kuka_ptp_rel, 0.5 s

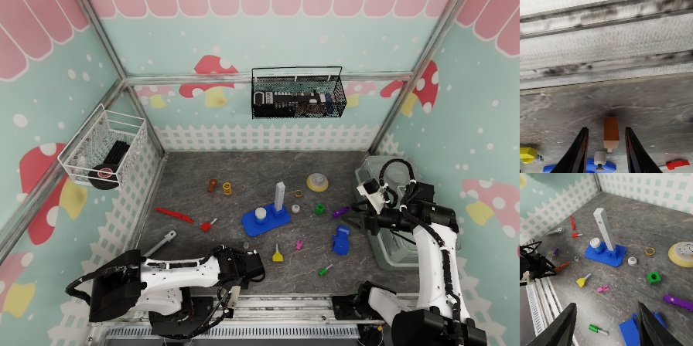R joints -21 61 64 -75 -57 -51, 224 -238 264, 45 72 -52, 72 -64 -26, 59. L joints -72 74 36 -47 -11 118, 96 126 26, 22 -3 -98, 13 99 0, 34. Camera -115 47 883, 63 -1 -78, -1 -100 0

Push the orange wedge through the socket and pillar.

R: GRIP(60.0)
L: PTP_REL {A1 -0.15, A2 -0.21, A3 -0.23, A4 0.30, A5 -0.09, A6 -0.02}
L: GRIP(30.2)
